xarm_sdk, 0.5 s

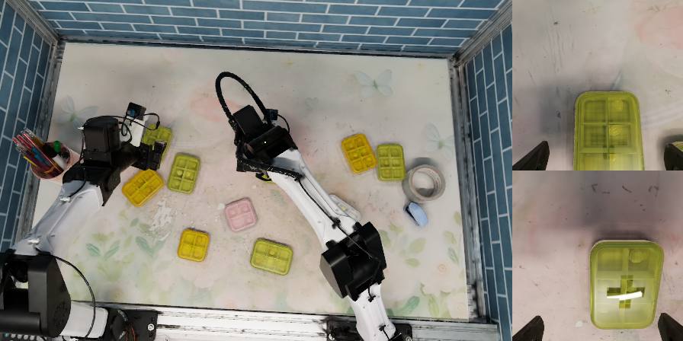R 404 -43 66, 16 -3 -99, -6 -100 2, 88. L 447 262 67, 60 -19 -78, -30 -96 1, 88. Camera 174 -27 948, 23 1 -97, 5 -100 0
right.set_servo_cartesian([403.8, -43.4, 65.9, 178.6, -9.2, -2.9])
right.set_gripper_position(809)
left.set_servo_cartesian([447.3, 262.1, 66.5, 179.4, -38.8, -16.8])
left.set_gripper_position(804)

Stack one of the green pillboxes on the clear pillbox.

right.set_servo_cartesian([407.5, -65.4, 68.8, 179.5, -9.3, -3.7])
right.set_gripper_position(816)
left.set_servo_cartesian([447.3, 262.1, 66.6, 179.4, -38.8, -16.8])
left.set_gripper_position(812)
